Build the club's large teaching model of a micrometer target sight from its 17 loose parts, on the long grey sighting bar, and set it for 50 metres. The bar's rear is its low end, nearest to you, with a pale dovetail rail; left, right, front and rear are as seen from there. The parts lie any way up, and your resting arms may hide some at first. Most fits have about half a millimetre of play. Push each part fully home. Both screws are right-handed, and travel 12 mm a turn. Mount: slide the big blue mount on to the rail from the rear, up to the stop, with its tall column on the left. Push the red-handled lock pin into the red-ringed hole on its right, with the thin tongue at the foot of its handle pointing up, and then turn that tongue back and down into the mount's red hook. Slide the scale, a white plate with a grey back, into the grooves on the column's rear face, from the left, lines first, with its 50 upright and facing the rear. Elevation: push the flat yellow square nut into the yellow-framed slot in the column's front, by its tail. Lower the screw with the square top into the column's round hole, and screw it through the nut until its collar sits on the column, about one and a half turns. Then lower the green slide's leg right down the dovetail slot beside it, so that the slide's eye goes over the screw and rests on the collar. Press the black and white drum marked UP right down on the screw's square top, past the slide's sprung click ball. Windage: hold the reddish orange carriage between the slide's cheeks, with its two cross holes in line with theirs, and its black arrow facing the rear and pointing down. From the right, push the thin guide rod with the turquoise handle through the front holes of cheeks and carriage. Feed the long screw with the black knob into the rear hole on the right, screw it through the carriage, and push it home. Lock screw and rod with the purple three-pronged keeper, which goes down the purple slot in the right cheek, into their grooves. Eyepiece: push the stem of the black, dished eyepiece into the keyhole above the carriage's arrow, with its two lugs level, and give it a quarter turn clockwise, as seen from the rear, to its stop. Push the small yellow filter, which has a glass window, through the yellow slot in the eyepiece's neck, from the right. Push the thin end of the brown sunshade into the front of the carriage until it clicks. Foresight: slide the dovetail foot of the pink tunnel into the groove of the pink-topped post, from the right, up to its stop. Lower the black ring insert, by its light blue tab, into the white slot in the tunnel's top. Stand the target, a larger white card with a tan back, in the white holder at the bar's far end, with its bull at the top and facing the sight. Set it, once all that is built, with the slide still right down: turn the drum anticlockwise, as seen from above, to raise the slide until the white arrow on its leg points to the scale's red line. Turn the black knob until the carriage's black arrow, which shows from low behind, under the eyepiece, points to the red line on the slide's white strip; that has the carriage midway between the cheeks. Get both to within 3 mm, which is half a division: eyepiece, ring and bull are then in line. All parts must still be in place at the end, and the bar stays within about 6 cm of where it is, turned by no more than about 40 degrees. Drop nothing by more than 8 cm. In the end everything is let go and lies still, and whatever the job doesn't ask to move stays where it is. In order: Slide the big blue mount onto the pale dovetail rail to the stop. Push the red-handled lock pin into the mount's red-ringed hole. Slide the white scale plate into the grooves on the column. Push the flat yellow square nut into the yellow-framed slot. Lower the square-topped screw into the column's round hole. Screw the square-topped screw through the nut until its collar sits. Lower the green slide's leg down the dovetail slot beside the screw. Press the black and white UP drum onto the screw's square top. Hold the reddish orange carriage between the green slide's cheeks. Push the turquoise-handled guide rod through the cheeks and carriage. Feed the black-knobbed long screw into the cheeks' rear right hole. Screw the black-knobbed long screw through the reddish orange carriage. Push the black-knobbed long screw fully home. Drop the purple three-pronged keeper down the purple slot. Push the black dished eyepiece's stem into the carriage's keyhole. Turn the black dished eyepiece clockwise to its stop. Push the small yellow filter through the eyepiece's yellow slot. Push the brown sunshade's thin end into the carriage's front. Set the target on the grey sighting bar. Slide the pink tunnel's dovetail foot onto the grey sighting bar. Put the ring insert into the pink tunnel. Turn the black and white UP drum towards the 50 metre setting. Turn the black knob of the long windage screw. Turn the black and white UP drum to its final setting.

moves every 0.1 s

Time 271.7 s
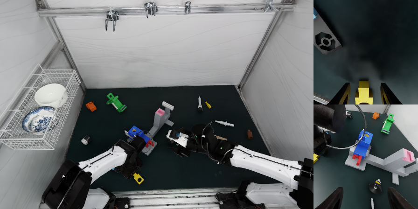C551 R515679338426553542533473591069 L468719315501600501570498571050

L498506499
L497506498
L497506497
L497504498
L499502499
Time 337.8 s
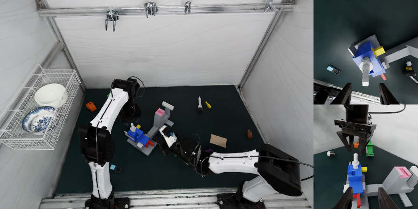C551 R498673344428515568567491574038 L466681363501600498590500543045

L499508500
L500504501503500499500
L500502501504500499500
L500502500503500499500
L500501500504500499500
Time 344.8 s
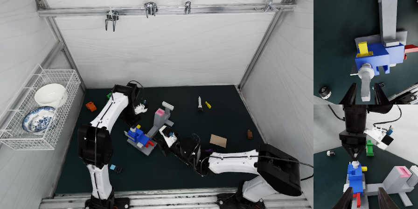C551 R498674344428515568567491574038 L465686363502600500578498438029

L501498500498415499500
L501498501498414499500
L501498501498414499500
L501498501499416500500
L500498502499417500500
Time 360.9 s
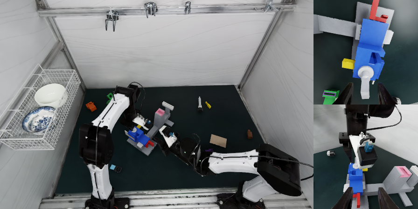C551 R498674344428515568567491574038 L467689364502600499458500409041

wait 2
L500495500
L500491500
L499485500
L499480500
L497474506504497499500
L494472510506494498500
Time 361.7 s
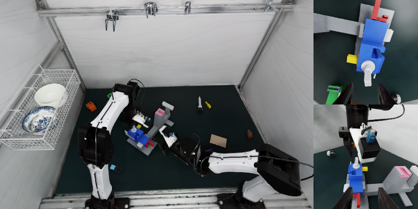C551 R498674344428515568567491574038 L467684366503600502459503409041

L491471517509490497500
L489470522511487495500
L487470525513485494506
L488469528514484494506
L488469529515483493508
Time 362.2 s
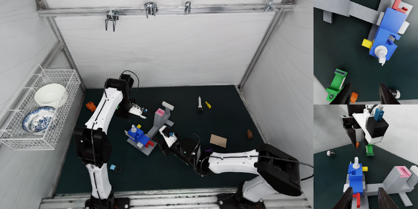C551 R498674344428515568567491574038 L462675373505599514473515405047

L488467532517482492505
L486469533517480492505
L485468533517480492500
L485468534517479492505
L485469533516479492500
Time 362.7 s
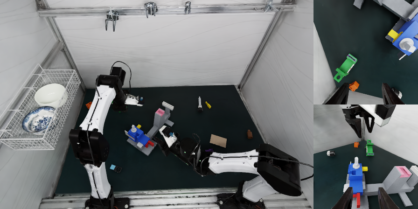C551 R498674344428515568567491574038 L456668383507595531497531405055

L484472533515478491505
L483476533514477491500
L482480533513476491505
L481483533512476492500
L480484533512475492505
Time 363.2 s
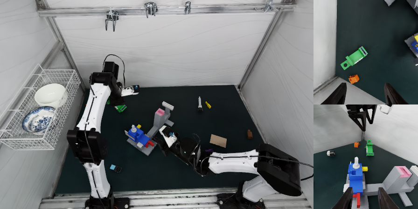C551 R498674344428515568567491574038 L450662391505590543525541412062

L479484533513474492500
L478486532512473491505
L478487532512473491500
L483487527511479494500
L485489524510480494500
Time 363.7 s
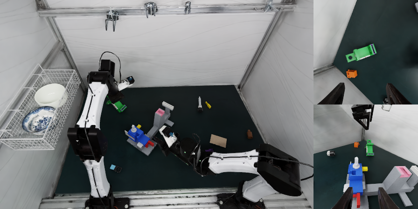C551 R498674344428515568567491574038 L444662398500587550552543426067

L486489522510481495500
L485489523509482495500
L486489520509486497500
L487490519508487497505
L488491517508487497505
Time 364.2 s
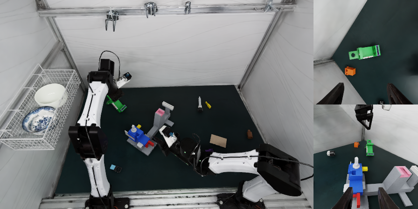C551 R498674344428515568567491574038 L441662402496585552565542437070

L488492518508486497500
L488492519508486497500
L487492519508487497500
L489490517508490498500
L490488514508493499500
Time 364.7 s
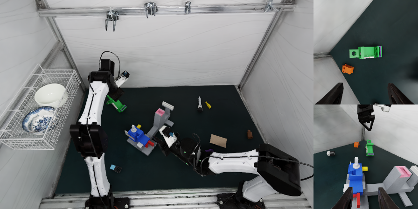C551 R498674344428515568567491574038 L440664404493585552573539445072

L492487513508495500500
L493487512507496501500
L493487511507496501500
L493487511507497501500
L494489510506497501500
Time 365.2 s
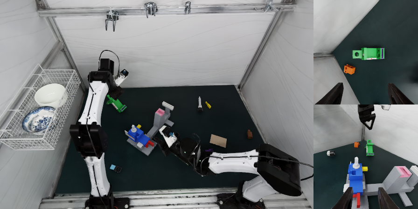C551 R498674344428515568567491574038 L439663405492584554575541448072

L495492507504498501500
L498496504
hold
L500502500
L501503499
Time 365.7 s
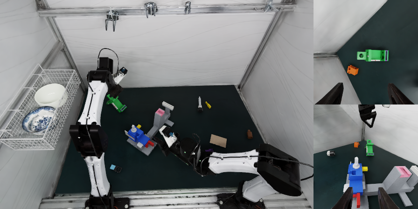C551 R498674344428515568567491574038 L438660407491581558576544451072

L501502499
hold
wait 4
L497505504500493497500
L493509508501486494500
L491513512502479492507
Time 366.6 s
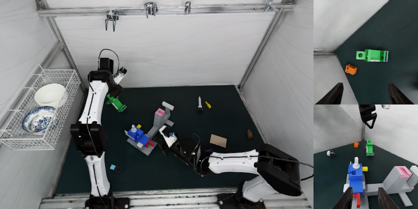C551 R498674344428515568567491574038 L437663408489582556580541456073

L489513514504476491507
L490512515505474491506
L491510515506474491500
L493512515506473491500
L494513514506473491500
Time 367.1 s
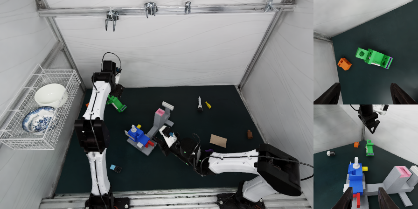C551 R498674344428515568567491574038 L433670412480582553593533484080

L495514513507473491506
L495515512507473492506
L497515511508473493506
L499519511507473493500
L500520510507473494500
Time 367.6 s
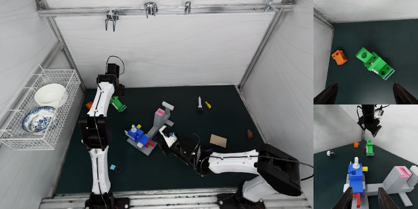C551 R498674344428515568567491574038 L431678416471581550596524517088

L500521508507474494500
L500518507508474495500
L500515507509475496500
L499515506508476497500
L500516505508478498500
